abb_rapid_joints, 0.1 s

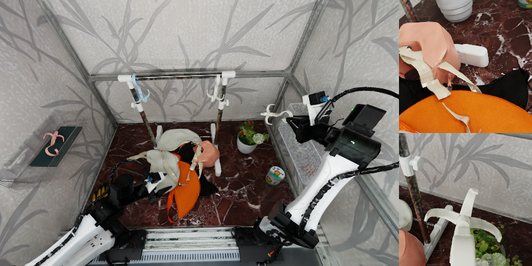R joints -43 82 123 -83 -56 -37, 279 -373 490, 87 33 -36, 36 -93 2, 12. L joints -37 36 27 -14 19 19, 184 97 220, 51 -79 -35, -86 -47 -20, 54. Camera -116 -52 897, 65 0 -76, -2 -100 -1
T_ROB_R: MoveAbsJ [-42.6,81.8,123.4,-82.9,-56.4,-36.9], vmax, fine, tool0;
T_ROB_R: g_MoveTo 11.8;
T_ROB_L: MoveAbsJ [-36.9,35.6,27.4,-13.7,19.1,18.7], vmax, fine, tool0;
T_ROB_L: g_MoveTo 54.4;

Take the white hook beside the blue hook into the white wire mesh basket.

T_ROB_R: MoveAbsJ [-48.9,84.6,125.7,-81.8,-56.3,-34.1], vmax, fine, tool0;
T_ROB_R: g_MoveTo 0.0;
T_ROB_L: MoveAbsJ [-37.5,34.8,26.7,-9.7,13.9,16.7], vmax, fine, tool0;
T_ROB_L: g_MoveTo 55.1;
